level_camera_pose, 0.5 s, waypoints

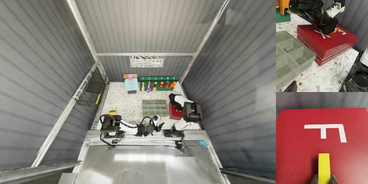R 498 788 373, 83 53 -16, -18 -2 -98, 14. L 194 732 226, 81 18 56, 59 -27 -77, 63. Camera 897, -1 79 61, 100 2 0
R625697343583553484482498402014 L548683307581518556559473423063

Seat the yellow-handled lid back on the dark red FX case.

R626697344584551485483499402000 L548683307581518556559473423062
